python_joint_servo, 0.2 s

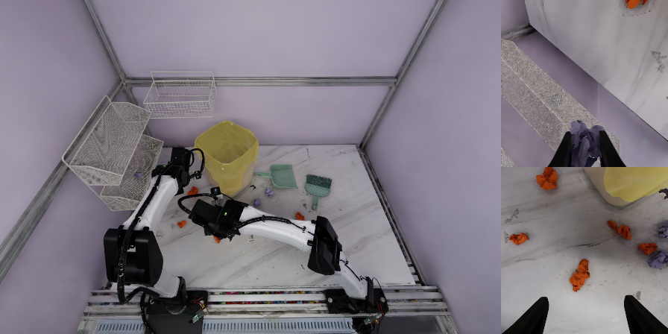R joints 70 130 123 -63 23 50, 239 165 143, 48 17 -86, 27 -96 -4, 73. L joints -4 89 75 -50 -37 68, 366 379 193, 39 57 -73, -76 -25 -60, 22. Camera -127 61 904, 63 -1 -78, -1 -100 0
right.servo_j([1.218, 2.263, 2.152, -1.096, 0.399, 0.875])
right.gripper.move(0.073)
left.servo_j([-0.069, 1.549, 1.300, -0.880, -0.641, 1.184])
left.gripper.move(0.022)

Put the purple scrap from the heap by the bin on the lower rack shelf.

right.servo_j([1.237, 2.353, 2.201, -1.189, 0.379, 0.924])
left.servo_j([-0.118, 1.564, 1.365, -1.000, -0.860, 1.332])
left.gripper.move(0.003)
